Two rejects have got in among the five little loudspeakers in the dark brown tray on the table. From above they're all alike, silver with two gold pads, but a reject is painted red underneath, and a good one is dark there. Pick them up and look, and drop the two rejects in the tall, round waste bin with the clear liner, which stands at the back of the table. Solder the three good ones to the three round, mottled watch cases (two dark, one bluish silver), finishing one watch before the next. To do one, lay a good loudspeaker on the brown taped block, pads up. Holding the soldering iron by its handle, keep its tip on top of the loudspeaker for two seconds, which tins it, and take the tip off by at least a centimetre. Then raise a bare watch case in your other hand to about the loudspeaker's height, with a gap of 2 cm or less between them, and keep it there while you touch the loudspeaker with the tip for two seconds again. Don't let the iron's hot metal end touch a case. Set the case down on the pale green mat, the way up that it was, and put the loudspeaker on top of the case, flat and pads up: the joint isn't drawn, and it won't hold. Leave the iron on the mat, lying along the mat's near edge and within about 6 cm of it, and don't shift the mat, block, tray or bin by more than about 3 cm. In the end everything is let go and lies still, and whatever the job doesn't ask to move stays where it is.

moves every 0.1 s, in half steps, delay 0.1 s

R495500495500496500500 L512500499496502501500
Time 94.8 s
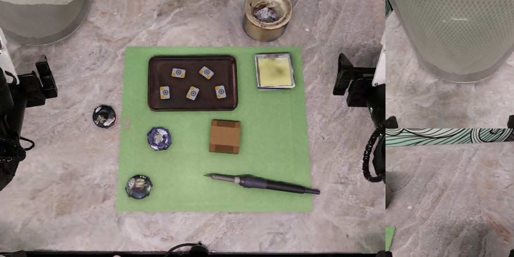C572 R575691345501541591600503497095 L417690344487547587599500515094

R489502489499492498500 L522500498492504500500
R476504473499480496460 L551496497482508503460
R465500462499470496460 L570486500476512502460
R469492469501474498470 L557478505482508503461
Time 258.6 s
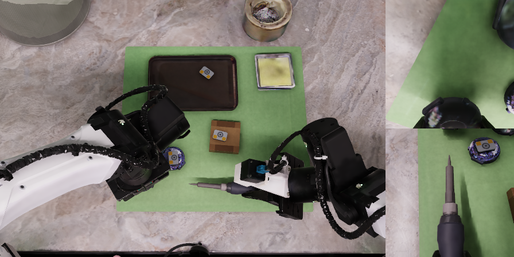C572 R518704286425565508512502599018 L473710292501600501586499552044

R469476506518488522490 L500516500499500502490
R472480505518490520490 L502514499
R474478505515490519490 L500512500
R474478505515490519490 L501510502
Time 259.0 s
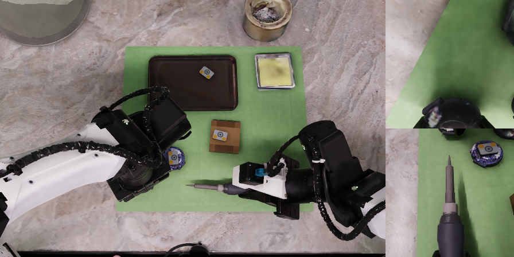C572 R517706286423563508510500600018 L473711292499600500586501552044

R477478506515492519490 L501508502
R478476504515492517490 L501508502
R478472504515492517490 L500508500
R477466506515492517490 L500508500
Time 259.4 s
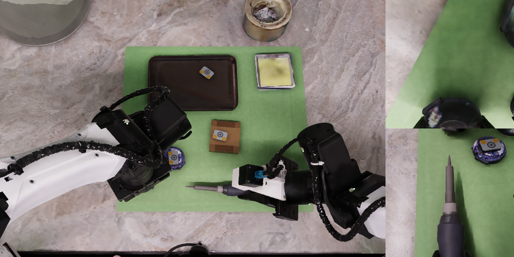C572 R517708286423563508510499600018 L473711292499600500586500552044

R479468506513492517490 L498508499
R480470503512492515490 L495506497
R480470501512492515490 L495504497
R482472503512492513490 L497502497
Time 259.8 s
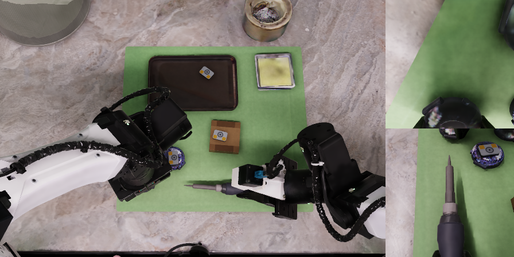C572 R516707286421561509509497600018 L473712292500600500586500552044

R486476504509494510490
R491482505506498509490
R495488503505498505490
R497494503
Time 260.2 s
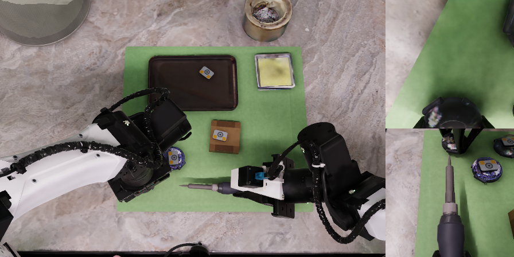C572 R514704286418557508506494600018 L473712292499600500586500552044

hold
hold
hold
L498500501501500502517
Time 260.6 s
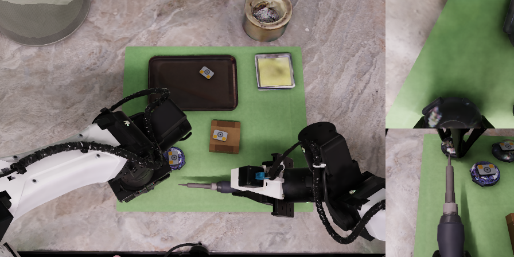C572 R514703286418556509506493600018 L473712292499600500586500552044

L498500501501500502517
L498500501501500502513
hold
hold
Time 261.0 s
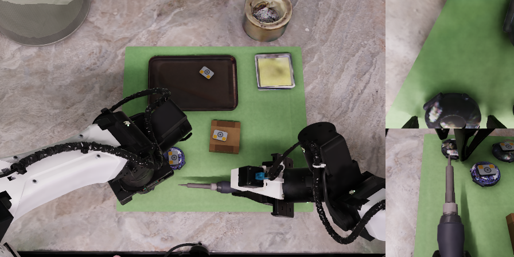C572 R514703286418556509506493600018 L473712292499600500586501552060

hold
R504510499495502497490 L503486505503500495500
R505516497493502496490 L508470508508500490500
R507526494490502492490 L514450513512500484500
R508534490487502491490 L519432518519500478500
R508534490487502491490 L526434520514512484500
R508530492487502491490 L530444521508522492500
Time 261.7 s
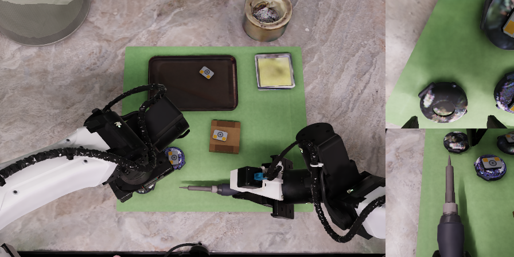C572 R514706285419558506506497600018 L475707293505600506585492551060

R507522496492502494490 L550462530504536499484
R506516498495502495490 L566474538502546501484
R504510499495502497490 L575488540501554504491
R504510499 L575492540499556504500
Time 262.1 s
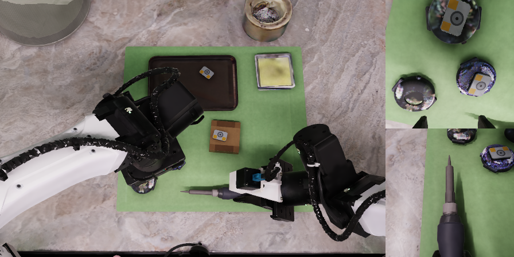C572 R514708284420560504505500600018 L482702298507600507592491539045

R504508501497502497523 L575490540501558504500
R504508501497502497523 L577488541501560504500
R504506501497502497519 L577488539499560504500
R504506501 L575488540499560504500
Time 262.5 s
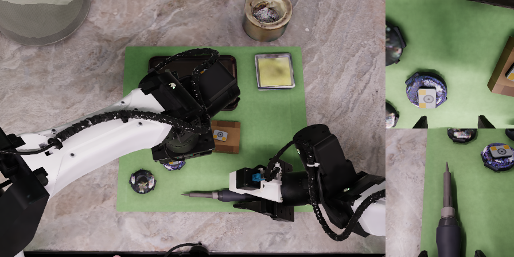C572 R515709284420560504505500600039 L495702305505600506599494514045

R500490506504502501500 L568494536499558504500
R495474512510502506500 L560498530499554504500
R493452519520502511500 L547508521497550505500
R490436523525502514500 L535518515497544505500
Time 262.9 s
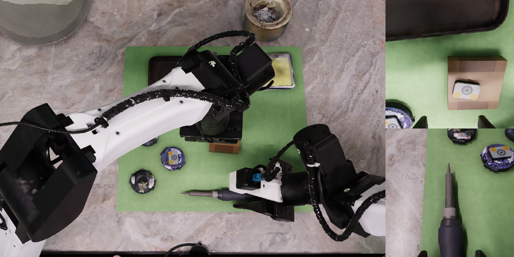C572 R514707285420559505505499600039 L506703312504600504599496489045

R506436529511510511500 L519528507496532507500
R522444536493516506500 L509534502494522508500
R542458549478522502500 L504526501495514505500
R553470550467522501500 L505516503499510502500
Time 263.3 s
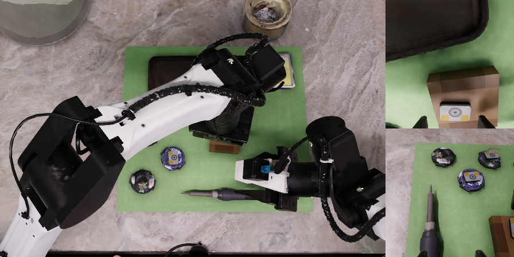C572 R515698291417554514511491599039 L508709312499600501597501476045

R551484534465518501500 L507504504499508498500
R551490528463516502500 L507502504499506498500
R551490528462514504500 L507502504499506498500
R547486529466514505500 L507502504
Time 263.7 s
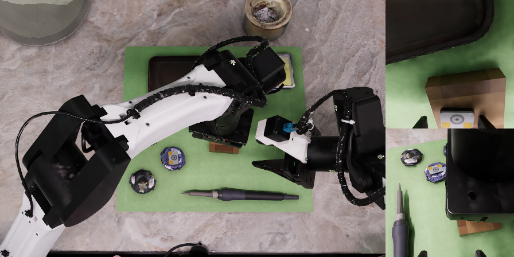C572 R524694301420556518526506596039 L508710312498600500597502474045

R548482533469514506500 L507502504
R548482531467514507500 L507502504
R545484527469514506500 L507502504
R546482531467516507500 L507502504
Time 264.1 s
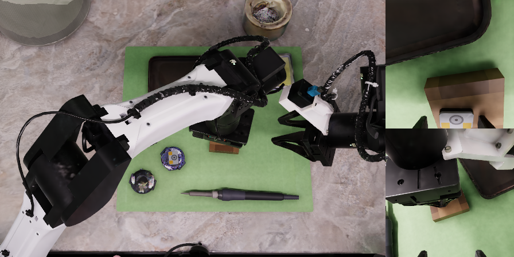C572 R533692311421558520537519591039 L508710312498600500596502473045

R548480531465516507500 L505502503
R543480530467516507500 L504502501
R546480531467518507500
R545480529465518507500
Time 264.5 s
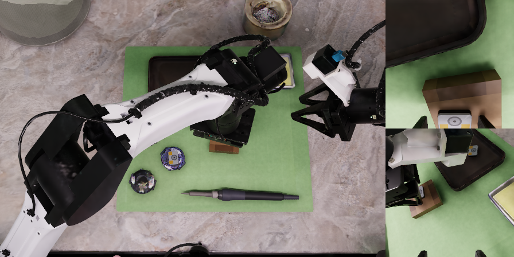C572 R542689320423560521547531583039 L509710312498600500596502472045

R542484526467516507500
R540484525469516506500
R531486515471514508500
R526488512473514507500
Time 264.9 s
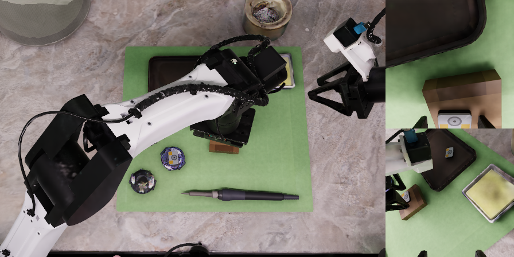C572 R549687328424562521553541574039 L509710312498600500596502472045

R520492505477512506500
R516492504479510506500
R513492503481508505500
R514494505483508505500
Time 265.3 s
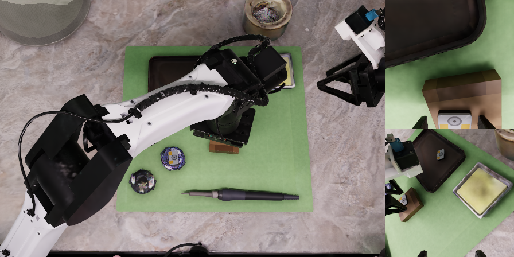C572 R553685331425562520556546568039 L509710312498600500596502472045

R513494503482508503500
R513496501484508502500
R513496503484508502500
R515498502484508502500
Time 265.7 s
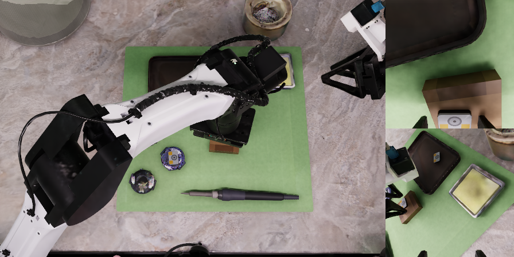C572 R554684333425563520558550565039 L509710312498600500596502472045

R513500501486506502500
R507500496488504501500
R504500493490504501500
R504500491490504501500
